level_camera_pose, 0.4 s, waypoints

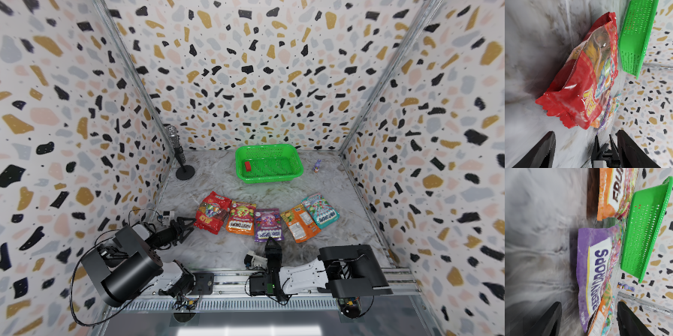R 93 760 197, -4 45 89, -3 -89 45, 50. L -257 721 265, 65 47 59, 34 -88 33, 59. Camera 791, 1 77 64, 100 -2 0
R523690299496545589497411545050 L436680316565547559534412533059

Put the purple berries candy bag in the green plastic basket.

R523690305497548588498412547050 L436680316565548559534412533059
